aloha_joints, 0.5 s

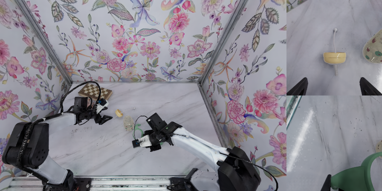R joints 39 78 48 -39 -23 -66, 179 -70 87, 0 51 -86, 94 29 17, 10. L joints -4 99 52 -4 43 38, 384 164 86, 42 -71 -57, -86 -51 0, 80. Camera -62 -63 798, 64 0 -77, 0 -100 0
[-0.072, 1.722, 0.901, -0.077, 0.754, 0.669, 0.86, 0.682, 1.367, 0.837, -0.685, -0.405, -1.155, 0.11]

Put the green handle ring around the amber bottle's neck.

[-0.072, 1.722, 0.901, -0.077, 0.754, 0.669, 0.86, 0.573, 1.400, 0.740, -0.237, -0.649, -0.746, 0.00]
